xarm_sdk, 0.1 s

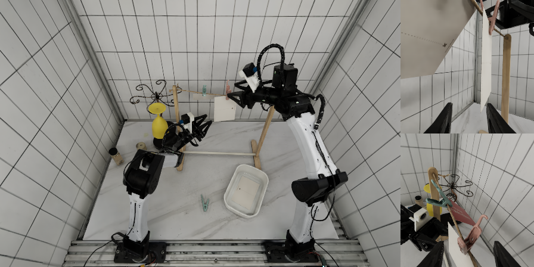R 469 -65 459, 55 80 -25, 83 -53 16, 56. L 476 33 288, 47 -79 40, -86 -51 2, 39. Camera -117 67 896, 64 0 -76, 0 -100 0
right.set_servo_cartesian([469.0, -65.2, 458.8, 147.0, -73.0, 89.4])
right.set_gripper_position(521)
left.set_servo_cartesian([476.1, 33.2, 288.3, 2.3, -66.6, 118.7])
left.set_gripper_position(363)

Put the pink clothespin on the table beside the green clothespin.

right.set_servo_cartesian([468.9, -65.2, 458.6, 147.0, -73.0, 89.4])
right.set_gripper_position(523)
left.set_servo_cartesian([471.8, 20.8, 293.9, 0.2, -65.6, 118.1])
left.set_gripper_position(398)
